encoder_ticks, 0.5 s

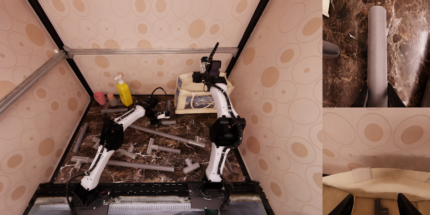R joints -1 120 126 -33 -8 -4, 606 -340 321, 89 6 -46, 6 -100 -1, 65. L joints -36 148 131 -52 23 53, 434 -78 31, 3 -51 -86, -100 3 -5, 26. Camera -55 -51 795, 64 -4 -77, -6 -100 1
2040,3412,3478,1676,1956,2006,65,1639,3735,3536,1452,2312,2654,26

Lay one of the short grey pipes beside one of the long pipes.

2040,3412,3478,1676,1956,2006,66,1639,3721,3538,1451,2323,2649,0
